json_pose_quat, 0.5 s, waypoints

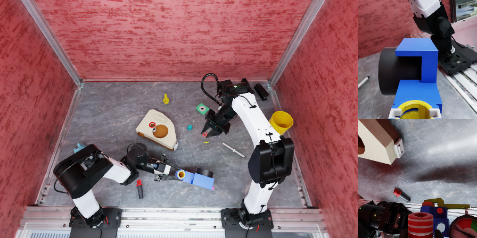R 298 -140 191, -20 50 -85, -48 -80 -36, 19. L 149 -35 123, -26 -96 -10, -93 28 -24, 36. Camera -83 -38 924, 52 1 -85, 1 -100 -1
{"right": {"position": [0.298, -0.140, 0.191], "rotation": [0.228, -0.936, 0.216, 0.158], "gripper": 0.019}, "left": {"position": [0.149, -0.035, 0.123], "rotation": [0.482, 0.374, -0.639, 0.468], "gripper": 0.036}}

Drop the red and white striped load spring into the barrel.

{"right": {"position": [0.231, -0.084, 0.216], "rotation": [0.327, -0.903, 0.129, 0.249], "gripper": 0.000}, "left": {"rotation": [0.482, 0.375, -0.639, 0.469], "gripper": 0.000}}
